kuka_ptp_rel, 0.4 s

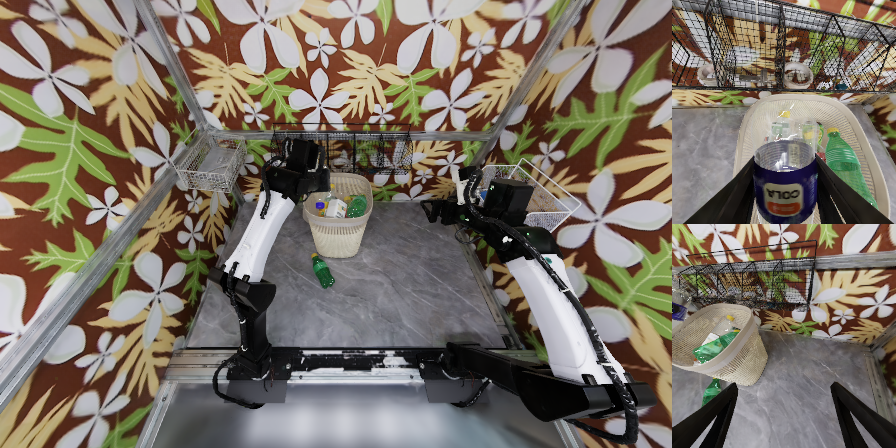R joints 1 72 85 -38 -17 0, 376 -239 374, 85 31 -42, 28 -95 -12, 95. L joints -24 114 138 -61 -6 -19, 485 116 363, 77 -20 -60, -12 -98 18, 55. Camera -48 64 797, 63 0 -78, 0 -100 0

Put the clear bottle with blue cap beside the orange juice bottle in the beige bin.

R: PTP_REL {A1 0.00, A2 0.00, A3 0.00, A4 0.14, A5 0.00, A6 0.00}
R: GRIP(95.7)
L: PTP_REL {A1 0.06, A2 1.75, A3 0.65, A4 0.45, A5 0.28, A6 0.97}
L: GRIP(14.2)
